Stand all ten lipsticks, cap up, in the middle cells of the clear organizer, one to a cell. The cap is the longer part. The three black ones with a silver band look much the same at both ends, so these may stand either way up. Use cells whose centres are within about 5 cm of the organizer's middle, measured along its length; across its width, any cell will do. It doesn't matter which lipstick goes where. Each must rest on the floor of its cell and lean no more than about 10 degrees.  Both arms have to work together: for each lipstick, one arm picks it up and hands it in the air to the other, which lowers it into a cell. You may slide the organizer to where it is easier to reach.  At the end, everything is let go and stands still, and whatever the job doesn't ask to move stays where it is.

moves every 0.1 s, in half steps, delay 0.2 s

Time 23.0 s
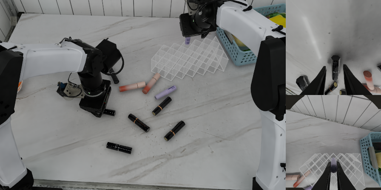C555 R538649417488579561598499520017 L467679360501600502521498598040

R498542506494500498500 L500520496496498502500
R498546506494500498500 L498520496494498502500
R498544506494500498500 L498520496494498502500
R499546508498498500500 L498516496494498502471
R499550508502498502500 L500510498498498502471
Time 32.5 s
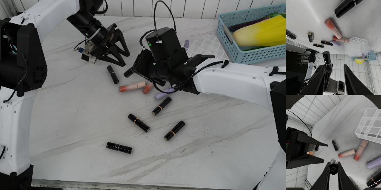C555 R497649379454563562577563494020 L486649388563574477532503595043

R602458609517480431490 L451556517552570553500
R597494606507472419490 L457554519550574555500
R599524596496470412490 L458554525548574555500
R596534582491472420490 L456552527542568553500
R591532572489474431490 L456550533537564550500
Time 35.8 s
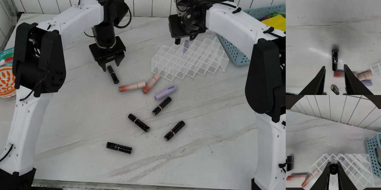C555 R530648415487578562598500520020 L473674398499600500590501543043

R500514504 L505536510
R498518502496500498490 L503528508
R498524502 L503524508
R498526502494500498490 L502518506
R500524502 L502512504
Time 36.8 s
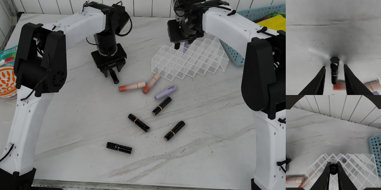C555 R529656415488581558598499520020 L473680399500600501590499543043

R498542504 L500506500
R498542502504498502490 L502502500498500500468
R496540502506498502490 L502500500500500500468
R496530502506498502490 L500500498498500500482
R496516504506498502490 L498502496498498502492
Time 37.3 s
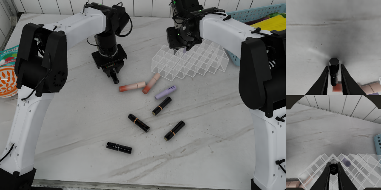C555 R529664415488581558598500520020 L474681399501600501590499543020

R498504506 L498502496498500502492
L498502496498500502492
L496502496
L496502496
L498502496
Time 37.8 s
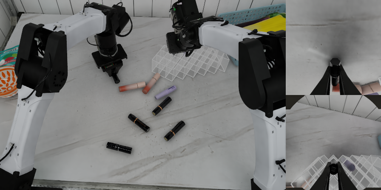C555 R529666416488579560598500520020 L474681399501600501590499543020

L498502496
L496502496
L496502498
L496502498
L498502496
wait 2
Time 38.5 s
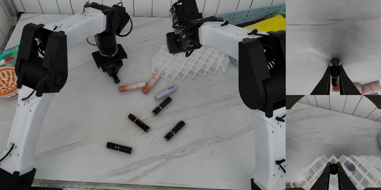C555 R529666416488579560598500521020 L474681399501600500590499543020

L496502498
R500498500500500500514 L496502498
R500498500500500500513
R500500498500500500510
R502502496
R502502496
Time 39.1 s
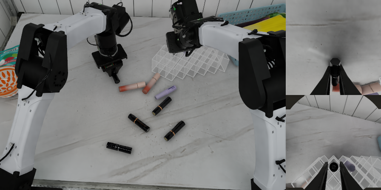C555 R529666416487579561598500521032 L474681399501600500590499543020

hold
R500496498 L498494498500500500490
R500490498500500500500 L500488500
R500476498504500502500 L500474502506500498490
R500462500506500504500 L504462506508500495490
R501432490510502503500 L513432509507496485490
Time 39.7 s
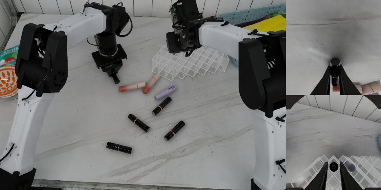C555 R529666416487579561598500521032 L473681398499600499590501543020

R501402480516502503500 L518404507504494476490
R483370451535506510513 L554382500493484448490
R463348428553510516513 L586368500487474421490
R438360406568512528507 L610376491473466404490
R422368409581516541500 L623390478463466394490
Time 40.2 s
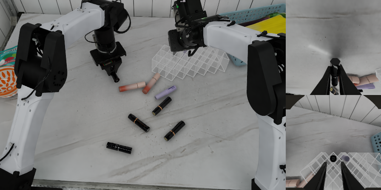C555 R529656407487574566598499520044 L476673397511599493587494548020

R424398419578520551500 L631392477461470394490
R433416428574524557500 L633394481461472394490
R446426447562524556500 L623400486468478408490
R459430455554522553500 L612404491472484418490
R474424476543520545500 L594406502488490435490
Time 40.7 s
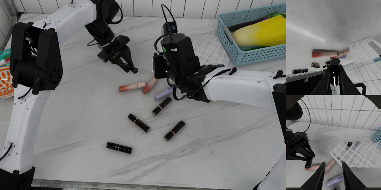C555 R512650384478545587598509520044 L493665390558577474566475571020

R485428485535518538500 L577414507496494446490
R496434498526514530500 L557430506501496460490
R502448504518512523500 L543436507506498468490
R506458504513508517500 L531440512508500471490
R504466504509506513500 L527438514512500473490
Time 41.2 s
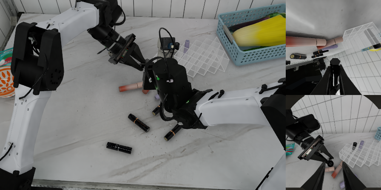C555 R508645380478527594596521516044 L502661389573561471555472579020

R502468502509506511500 L525438514512502475490
R502470502507504510500 L525440514514502475490
R502472502507504510500 L521442513512502477490
R500478500505502508500 L517450509513502481490
R500484500 L513456507511502487490
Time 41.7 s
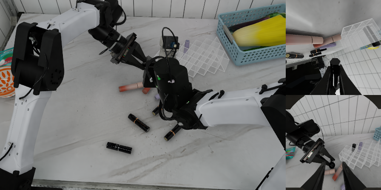C555 R508643380480524595596524515044 L504659389577557471553468578020

R498494500 L506464504509500491490
L504476502506500496490
L502492498
L498508496
L498516496
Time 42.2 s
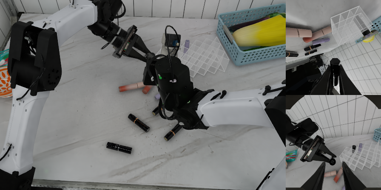C555 R508641381480522595595526514044 L506651391581553475551459576020

L498514496
L498514496
L498514496
L498512498
L498510500
L498508500
L498508500
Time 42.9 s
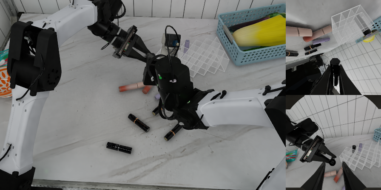C555 R508641380480522595595526514044 L506652390580553474551460576020

R493506509500500498500 L498508500
R487510515 L498508500
R484522523 L498508500
R484542527 L498506500
R486546527 L498506502
R490540525 L500506502
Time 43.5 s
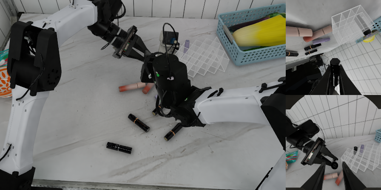C555 R506642383480522595595526514044 L505652390580554474551461576020

R491522521 L500504502
R495514518 L500504500
R497510514
R499510512
R501512508
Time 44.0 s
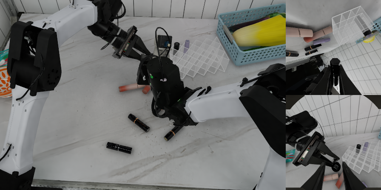C555 R504646385480522595596526514044 L505652390580554474551461576019

R501512508
R503512508
R503514508
R502512506500500496468
R500506504502500498468
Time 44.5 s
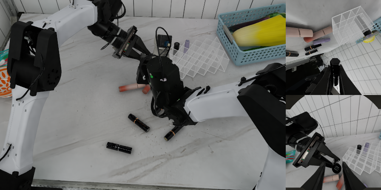C555 R504647386480522595595526514044 L505652390580554474551461576019

R498502502502500498482
R496498500502498500493
R496496498502498500493
R498498498502500500493
L502500498498500500525
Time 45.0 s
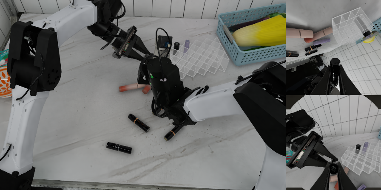C555 R505648387481522596596525513020 L505653390580554474551461576019

L502500498498500500525
L500500498498500500517
hold
R502504498 L496496504
R502504500 L496496504
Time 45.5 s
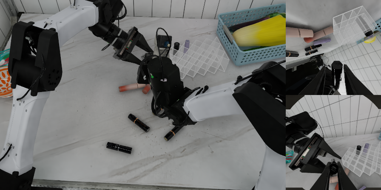C555 R504647387480521596596525514020 L506653390580554473552462577043

R502504498 L474482508
R502504498 L451468513502500502500
R509490489496500498490 L416460480501502518500
R517476481 L386462445500504536500
R546466505485498485490 L373474398500504560500
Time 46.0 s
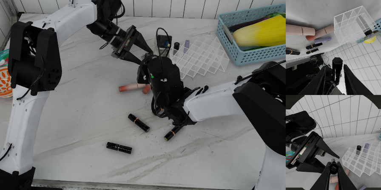C555 R504647387480521596596525514019 L502650391579555473552463577043

R574452529476496474490 L377464372507508572500
R594462562459492461490 L395470363517506581500
R600476580445488452490 L413490364526506584500
R587504572431480453490 L470534376530502586500
R578534557419474455490 L516564405538498586500
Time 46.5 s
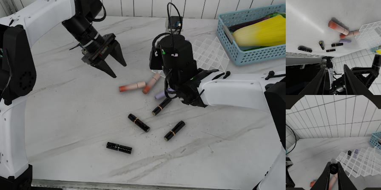C555 R520634400486537592599513510019 L481648364545584471565490575043

R569574539417472463490 L553578446545492573500
R564596522420474469490 L567578477550486561500
R546602495433478480490 L554566504549480545500
R525590482449482487490 L541566517542480533500
R508570473466486494490 L516556525532482524500
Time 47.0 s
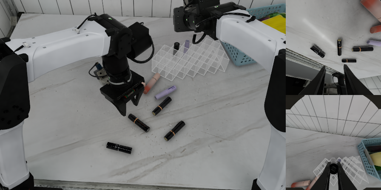C555 R535640414489569571599501515019 L495662346508599488571503570043

R498550476480490497504 L502542526523486514500
R497524484490492499490 L492522525517490509500
R499514490494494498493 L489510521514492505500
R501512490494496498493 L491506515510496505500
R501514490494496500493 L489504511508498505500
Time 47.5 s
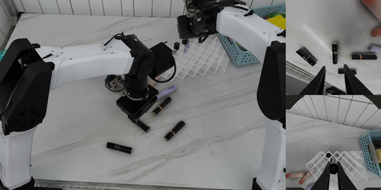C555 R535646412488576564598500519019 L498668348502600496566501575043

R501512490494498500490 L489502511508498505500
R501512490494498500490 L489502511508498505500
R501512490494498498504 L491502509506498504500
R501512492 L494500506
R502510494496498498490 L496498504
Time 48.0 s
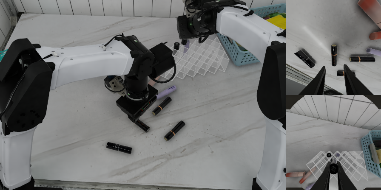C555 R535646412487576563598501520019 L497669349500600499565501576043

R502508496 L500496502
R502506498498500500504
L502494500
R500500500500500500490 L502496500
L502494500
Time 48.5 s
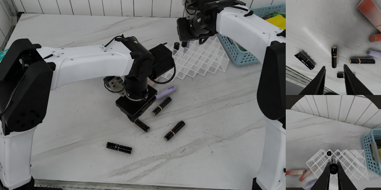C555 R535647411486578562598501521019 L496669349499600500565501576043

L502496498
R500500502500500500504 L502496498
L500496500
R500500502500500500490 L500496500
R500498504502502500490 L502504498
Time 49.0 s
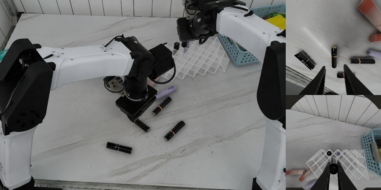C555 R535647410486578562598501521019 L496669349499600500565501576043

R502496506 L502514498
R502496506 L502528498
R500496504 L502540498
R500498506 L502546500
R500500506 L504550502
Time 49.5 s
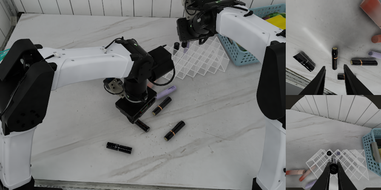C555 R535648410487578561598501521019 L496672349499600500565501576043

R500508506500502500490 L506546504
R500514506 L506546504
R500518506498502498490 L504544502
R500518506 L502540500
R498518506498502498490 L500534498
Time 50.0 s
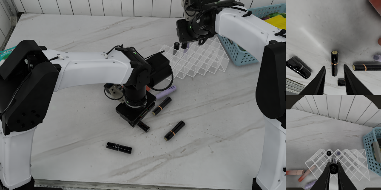C555 R535650411487579560598501521019 L496677349502600501565498576043

R500516506 L500528496
R500520506498502498490 L498526496496502504500
R502524506498502498490 L498524496496502504500
R500530506496502498490 L496524496496502506500
R500540506494502498490 L496524494496502506500
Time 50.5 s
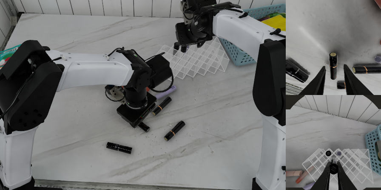C555 R535653411487580559598500521019 L497678350502600502565497576043

R500548504496500498490 L496522494496502504500
R498542504 L496512498
R498534506506500502490 L498504500498500500468
R498534506508500501490 L500500500500500500468
R498530506508500501490 L496502494498500502483
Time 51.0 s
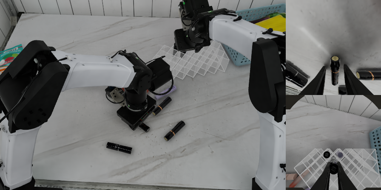C555 R535662411489582556598500520019 L497681350501600501565498576024

R498520506506500502490 L493502492496500504493
R499508508 L494502494496500504493
R499500508 L494502494496500504493
R500502506 L494502494
R500502504 L494502494
